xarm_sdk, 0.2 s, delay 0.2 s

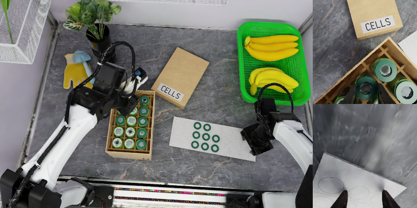R 215 -298 18, -10 0 -99, -91 -41 9, 50. L 325 149 165, 36 -34 -87, -68 -74 0, 30. Camera 43 53 901, 34 2 -94, 6 -100 0
right.set_servo_cartesian([215.3, -297.6, 18.4, 174.7, 2.5, -65.9])
right.set_gripper_position(463)
left.set_servo_cartesian([324.9, 148.5, 165.5, 179.8, -29.8, -42.5])
left.set_gripper_position(277)

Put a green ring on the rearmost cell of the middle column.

right.set_servo_cartesian([213.2, -296.6, 16.4, 174.3, 2.7, -66.4])
right.set_gripper_position(465)
left.set_servo_cartesian([324.4, 149.3, 161.6, 179.5, -29.3, -41.8])
left.set_gripper_position(241)
